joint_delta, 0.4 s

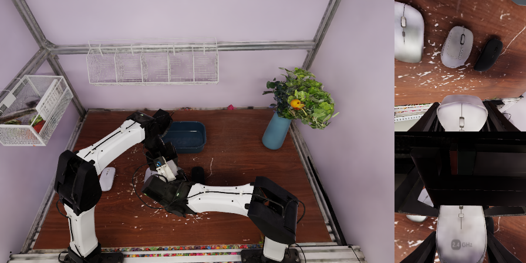R joints 68 101 66 -20 44 26, 266 38 141, 80 12 -59, 33 -91 26, 59. L joints -32 113 100 -74 18 -51, 305 54 147, -12 -29 -95, 33 -91 24, 58. Camera -127 -50 886, 63 -1 -77, -2 -100 0

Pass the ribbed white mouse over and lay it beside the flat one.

R513486501473508518529 L517512514491501519459
